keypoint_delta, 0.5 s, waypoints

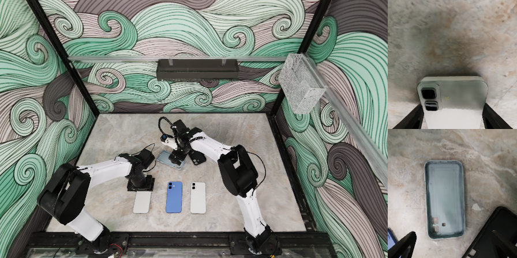R -83 809 516, -33 91 24, 45 -7 89, 92. L -240 868 357, 1 100 -1, 100 -1 -1, 71. Camera 885, 0 76 65, 100 0 0

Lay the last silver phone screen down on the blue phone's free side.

R500505498497498488498505498 L498510493480502487505497486
